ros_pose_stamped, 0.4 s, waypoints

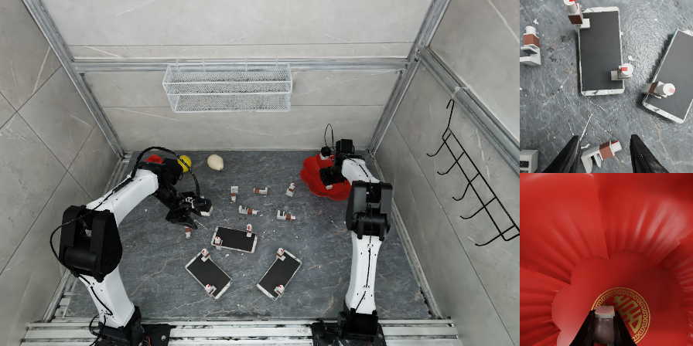R 564 -338 25, 44 12 -89, 26 -97 0, 17. L 323 155 110, -12 -46 -88, -97 26 0, 43. Camera -122 -57 879, 65 0 -76, -1 -100 0
right_pose: {position: {x: 0.5643, y: -0.3382, z: 0.0247}, orientation: {x: -0.964, y: -0.127, z: -0.233, w: 0.029}}
right_gripper: {position: 0.0168}
left_pose: {position: {x: 0.3225, y: 0.1547, z: 0.1102}, orientation: {x: 0.589, y: -0.769, z: 0.152, w: 0.195}}
left_gripper: {position: 0.0434}

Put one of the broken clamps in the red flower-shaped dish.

right_pose: {position: {x: 0.5677, y: -0.3333, z: 0.0246}, orientation: {x: -0.962, y: -0.126, z: -0.242, w: 0.032}}
right_gripper: {position: 0.0000}
left_pose: {position: {x: 0.3226, y: 0.1540, z: 0.1101}, orientation: {x: 0.590, y: -0.770, z: 0.146, w: 0.192}}
left_gripper: {position: 0.0435}
